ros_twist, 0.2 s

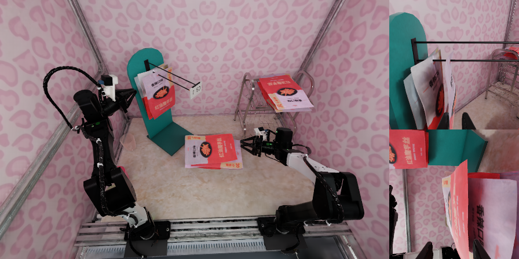R 333 -166 201, 38 89 -23, -1 -25 -97, 37. L 438 339 458, 75 -66 6, -66 -75 1, 14. Camera -145 95 870, 66 -2 -75, -3 -100 0

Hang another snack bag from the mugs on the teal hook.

right_twist: {linear: {x: 0.000, y: 0.000, z: -0.004}, angular: {x: 0.00, y: 0.00, z: 0.00}}
right_gripper: {position: 0.036}
left_twist: {linear: {x: 0.001, y: -0.002, z: 0.003}, angular: {x: -0.01, y: -0.01, z: 0.00}}
left_gripper: {position: 0.014}
